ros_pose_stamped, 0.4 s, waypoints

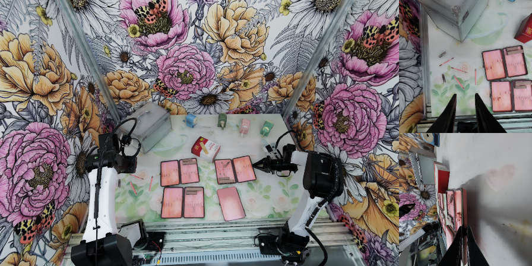R 364 -240 40, 22 82 -53, 4 -55 -83, 8. L 250 361 205, 47 1 -88, 0 -100 -1, 30. Camera -130 66 885, 64 0 -76, 3 -100 2
right_pose: {position: {x: 0.3636, y: -0.2400, z: 0.0404}, orientation: {x: -0.874, y: 0.034, z: -0.107, w: 0.472}}
right_gripper: {position: 0.0076}
left_pose: {position: {x: 0.2500, y: 0.3612, z: 0.2052}, orientation: {x: -0.970, y: 0.003, z: -0.242, w: 0.005}}
left_gripper: {position: 0.0304}

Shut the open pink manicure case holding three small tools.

right_pose: {position: {x: 0.3664, y: -0.2405, z: 0.0439}, orientation: {x: -0.871, y: 0.028, z: -0.115, w: 0.477}}
right_gripper: {position: 0.0015}
left_pose: {position: {x: 0.2499, y: 0.3609, z: 0.2049}, orientation: {x: -0.970, y: 0.003, z: -0.241, w: 0.004}}
left_gripper: {position: 0.0295}
